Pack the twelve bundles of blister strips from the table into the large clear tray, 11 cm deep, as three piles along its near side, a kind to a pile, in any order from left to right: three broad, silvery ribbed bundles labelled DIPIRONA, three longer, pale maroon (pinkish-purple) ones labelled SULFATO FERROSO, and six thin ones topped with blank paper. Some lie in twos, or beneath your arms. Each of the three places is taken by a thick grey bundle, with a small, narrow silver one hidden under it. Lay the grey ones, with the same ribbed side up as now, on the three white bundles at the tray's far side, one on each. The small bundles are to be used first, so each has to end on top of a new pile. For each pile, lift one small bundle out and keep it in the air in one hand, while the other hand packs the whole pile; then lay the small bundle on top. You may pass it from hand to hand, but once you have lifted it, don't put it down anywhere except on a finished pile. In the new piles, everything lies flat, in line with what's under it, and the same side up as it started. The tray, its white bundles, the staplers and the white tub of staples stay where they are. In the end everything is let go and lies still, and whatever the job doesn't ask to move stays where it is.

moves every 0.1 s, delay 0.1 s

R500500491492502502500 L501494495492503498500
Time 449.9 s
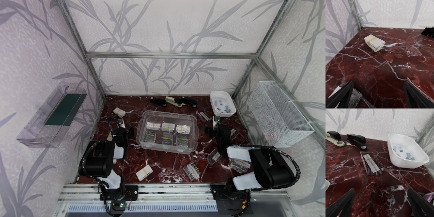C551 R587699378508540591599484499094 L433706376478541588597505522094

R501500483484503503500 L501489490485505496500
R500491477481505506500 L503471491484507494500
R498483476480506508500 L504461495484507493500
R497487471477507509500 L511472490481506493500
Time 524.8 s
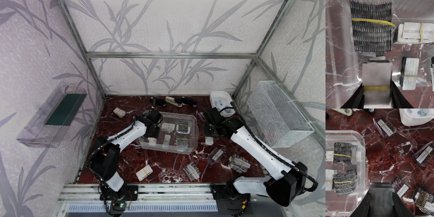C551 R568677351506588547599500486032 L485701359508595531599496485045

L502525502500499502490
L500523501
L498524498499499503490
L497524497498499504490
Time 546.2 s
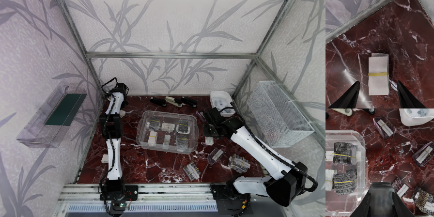C551 R568677351506588547599500486032 L418705416465591522554501584069

L492501506503496501500
L493499506503497501500
L493496506504497501500
L494494507504497501500
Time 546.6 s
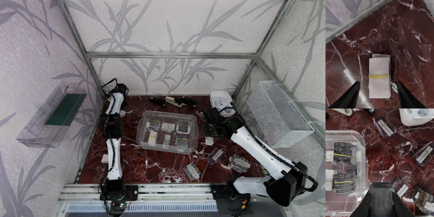C551 R568677351506588547599500486032 L418707415464591521554502584069

L494494507504497501500
L494494506504497501500
L495496504503498501500
L496498502
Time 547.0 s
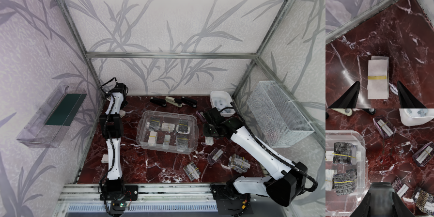C551 R568677351506588547599500486032 L417706417464590523552500585069

L498499502
hold
hold
hold
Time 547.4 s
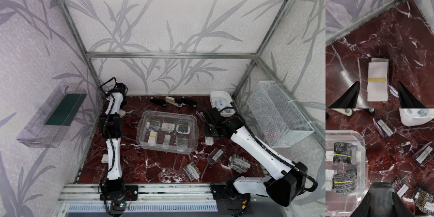C551 R568677351506588547599500486032 L416705417463590524551499586069

hold
hold
L498507502500502500500
L496512504501503500500
L495514505501504500500
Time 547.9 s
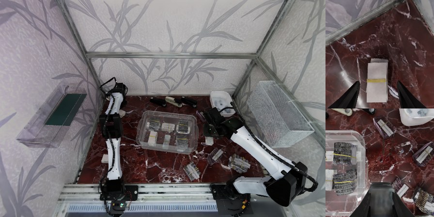C551 R568677351506588547599500486032 L416707418463590524551498586069

L496511504501504500500
L499506505501503500500
L501505503
L502505501
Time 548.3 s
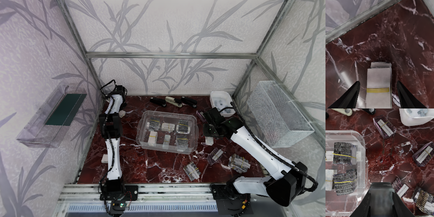C551 R568677351506588547599500486032 L414711418463590524552499585069

L502509499
L502508499499502499500
L502502501
L502498502
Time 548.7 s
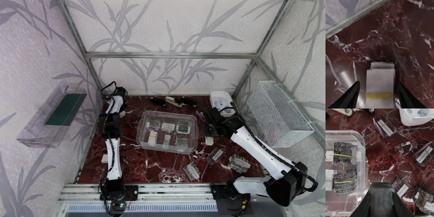C551 R568677351506588547599500486032 L414715417463590523552500585069

L502498501
L502498501
L502498500
L502498500
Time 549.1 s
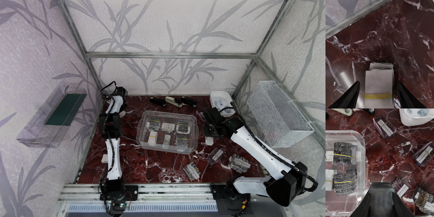C551 R568677351506588547599500486032 L414714418463590524552499585069

L502498500
L502498500
L502498500
L502498500
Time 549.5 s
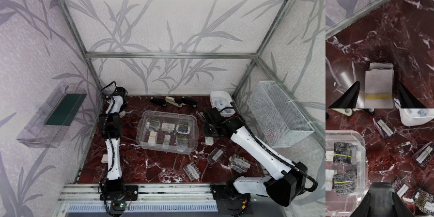C551 R568677351506588547599500486032 L414715417463590524553500585069

L502498500
L501497501
L501496501
L500496501
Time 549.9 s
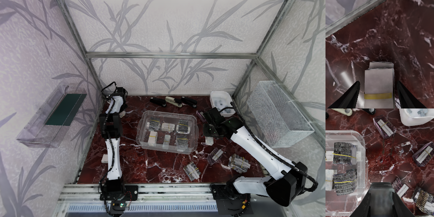C551 R568677351506588547599500486032 L415715417464590523554500584069

L500496501
L500496501
L500496501
L500496501
L500496501
L500496501
L499496501
L500497501
L500498501
hold
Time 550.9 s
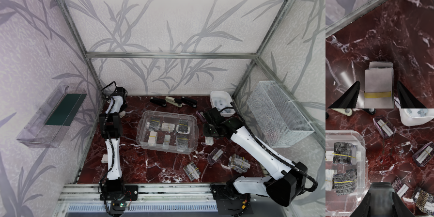C551 R568677351506588547599500486032 L415715417464590524554499584069

hold
hold
L500499501500500500460
L500499501500500500460
L500499501500500500460
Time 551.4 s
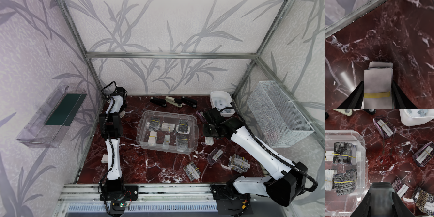C551 R568677351506588547599500486032 L415714417464590524554499584048

L500500500500500500460
L500501499499500500460
L500502499499500500460
L500493496498500500490
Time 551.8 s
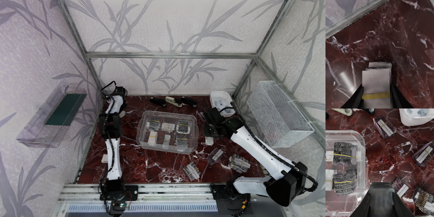C551 R568677351506588547599500486032 L415714418464590524554499584045

L500486494497500500490
L500478496
L500475499500500500490
L500486498
